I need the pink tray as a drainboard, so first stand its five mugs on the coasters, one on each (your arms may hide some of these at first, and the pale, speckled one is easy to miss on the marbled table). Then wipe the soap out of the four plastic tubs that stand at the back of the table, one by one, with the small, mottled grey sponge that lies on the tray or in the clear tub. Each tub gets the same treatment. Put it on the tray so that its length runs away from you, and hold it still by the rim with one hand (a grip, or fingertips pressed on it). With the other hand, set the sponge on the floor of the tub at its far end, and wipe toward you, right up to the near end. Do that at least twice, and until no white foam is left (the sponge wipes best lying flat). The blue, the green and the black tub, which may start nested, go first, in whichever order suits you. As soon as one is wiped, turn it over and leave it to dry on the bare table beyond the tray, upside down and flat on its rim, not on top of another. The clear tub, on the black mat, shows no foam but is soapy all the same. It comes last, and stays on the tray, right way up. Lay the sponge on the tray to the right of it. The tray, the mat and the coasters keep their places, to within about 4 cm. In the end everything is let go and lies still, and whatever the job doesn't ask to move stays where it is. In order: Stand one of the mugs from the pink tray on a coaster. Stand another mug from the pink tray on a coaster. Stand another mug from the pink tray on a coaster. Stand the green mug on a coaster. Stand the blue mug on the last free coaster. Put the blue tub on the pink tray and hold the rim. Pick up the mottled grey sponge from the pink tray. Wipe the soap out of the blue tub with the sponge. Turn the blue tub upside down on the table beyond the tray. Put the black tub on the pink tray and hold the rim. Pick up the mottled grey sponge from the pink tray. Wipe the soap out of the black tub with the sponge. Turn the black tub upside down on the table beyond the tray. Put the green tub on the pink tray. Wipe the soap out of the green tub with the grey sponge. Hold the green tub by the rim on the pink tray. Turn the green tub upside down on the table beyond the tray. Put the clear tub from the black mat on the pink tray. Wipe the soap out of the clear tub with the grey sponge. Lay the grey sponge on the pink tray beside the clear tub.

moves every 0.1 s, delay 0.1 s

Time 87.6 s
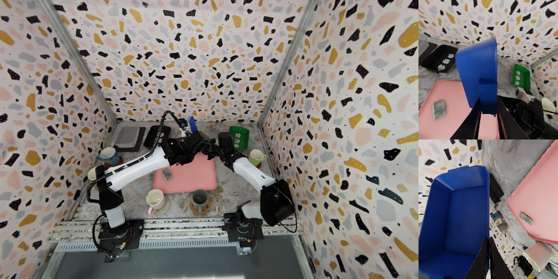C550 R494668378422538550509586449004 L488648374502552585595473514022

L499494500501500499479
R500501498 L499494500501500499479
R499501498 L499494500
R499501498 L499494500
R499501498 L499495500
L499495500
R499501498 L499495500
R499501498 L499495500
R499501498 L499495500
R499501498 L499495500
R499501498 L499496500
R500501498 L499496500
R500502498 L500496500
R500502498 L500497500
R500502498 L500497500
R500502498 L500497500
R500502498 L500497500
R500502498 L500497500
R500502498 L500497500
R500503498 L500497500
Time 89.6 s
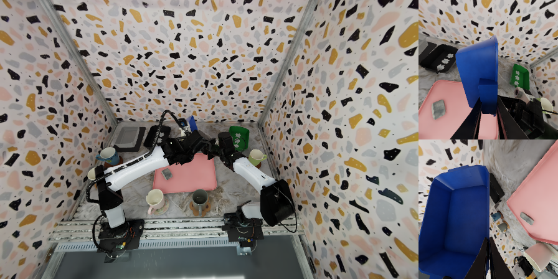C550 R494667379422537550508586450004 L487647374502552585595473514022

R500503498 L500498500
R500503498499500499522
R500503498499500499522
R502503500498502499516
R504502504497505500500 L501506501
R505503505497506500500 L501507502
R505503505497506500500 L502507502
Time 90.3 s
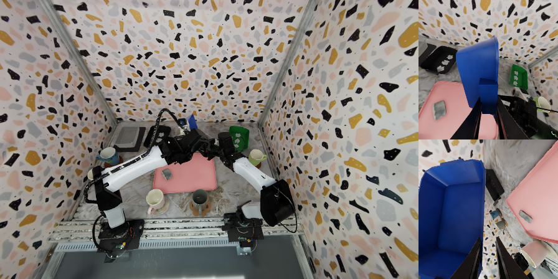C550 R493667377419536547511587452025 L487645373504551586595472513022

R512502503497505500500 L501507502
R520500501498504500500 L501507502
R535497497498503500500 L501507502
R547494494 L500507502
R541493491 L499507502
